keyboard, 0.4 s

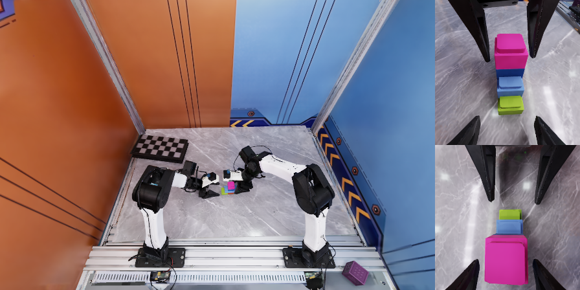R 82 846 424, -49 86 -12, -8 9 99, 61. L -12 873 425, 89 46 -2, 0 -4 -100, 62. Camera 900, -1 77 64, 100 1 0

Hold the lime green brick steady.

R> d28 r33 w3 L> a13 r28 w1
